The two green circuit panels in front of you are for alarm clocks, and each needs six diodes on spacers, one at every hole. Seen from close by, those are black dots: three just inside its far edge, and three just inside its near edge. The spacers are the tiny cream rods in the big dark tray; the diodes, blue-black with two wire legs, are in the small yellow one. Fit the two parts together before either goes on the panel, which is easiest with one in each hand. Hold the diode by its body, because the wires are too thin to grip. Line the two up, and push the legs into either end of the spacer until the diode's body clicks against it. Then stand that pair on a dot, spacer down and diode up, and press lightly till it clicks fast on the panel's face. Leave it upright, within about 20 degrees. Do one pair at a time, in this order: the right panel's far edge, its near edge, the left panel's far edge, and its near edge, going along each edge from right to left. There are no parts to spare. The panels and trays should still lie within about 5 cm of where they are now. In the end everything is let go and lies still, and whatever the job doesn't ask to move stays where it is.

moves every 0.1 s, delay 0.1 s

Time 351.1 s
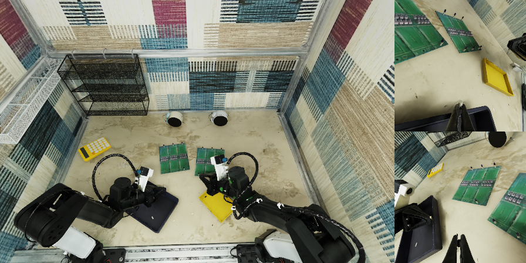C551 R499693348422534553563549560004 L464708343585533541553441439003

R476450498534474509500 L528452516539524488500
R476449499535474509500 L526457513538524489500
R475447500536474510500 L524461510536524490500
R475450500536474510500 L523465509535524490500
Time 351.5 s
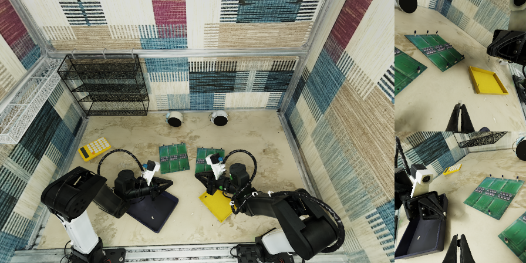C551 R495691349413524543549541577004 L471703347593520530536453419003

R476455498536474510500 L522468507534524491500
R479462496535475510500 L520471503533523492500
R482467494533477509500 L517474501531521492500
R486469493530481508500 L513477499527517493500
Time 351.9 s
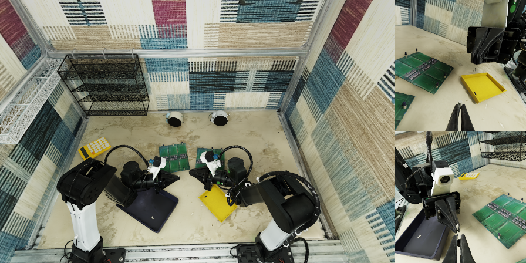C551 R489689350405513527530526592004 L478699350599509512514470406003

R488469494527483508500 L511480498523514494500
R490471495525485507500 L510481497521512494500
R491476496523487507500 L511482497520511495500
R493478496520489506500 L509485498517509495500
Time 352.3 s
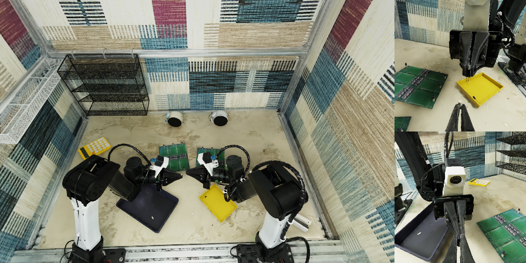C551 R486687350401506515515512598004 L481697350600504500500484401003

R493480496517491506500 L509485498515507496500
R493479497516493505500 L510487498512506496500
R494479498514494505500 L508488499511504496500
R495479498513495505500 L506489500509503497500
